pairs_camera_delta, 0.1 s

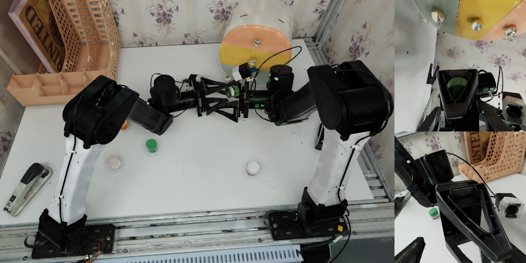R 65 -98 763, -99 -4 16, 14 -70 70, 87. L 79 -117 774, 98 -20 7, -9 -69 -71, 51. Camera 718, -1 -53 -85

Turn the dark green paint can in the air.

R: grip=+1 | L: position x=+9 y=-1 z=+7 rotation rx=-1.1 ry=-1.0 rz=+0.1 grip=-1
